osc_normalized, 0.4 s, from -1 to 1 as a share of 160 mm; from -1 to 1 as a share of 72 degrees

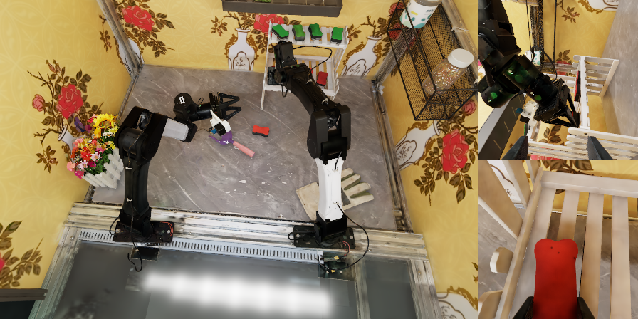R 591 -156 158, 71 5 -71, 6 -100 -1, 31. L 424 0 183, 20 -97 10, -5 -12 -99, 49. Camera -171 -36 897, 46 2 -89, 3 -100 -1

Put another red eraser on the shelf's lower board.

[0.000, -0.001, 0.003, 0.000, 0.000, 0.000, 0.42, 0.000, 0.000, 0.000, 0.000, 0.000, 0.000, -0.07]
